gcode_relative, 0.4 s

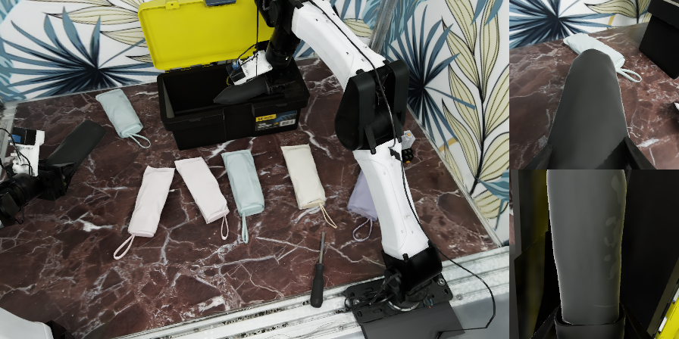R 515 -167 146, 27 15 -95, 94 18 29, 52. L 414 331 93, 77 -39 -50, -43 -90 5, 54. Camera -104 8 722, 54 -12 -83, -23 -97 0

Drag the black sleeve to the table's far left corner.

T1 G91 G1 X9.2 Y-0.4 Z-22.6 A-2.0 B0.0 C0.6 S11.8
T2 G91 G1 X30.3 Y34.6 Z-12.2 A0.3 B0.0 C7.9 S49.0
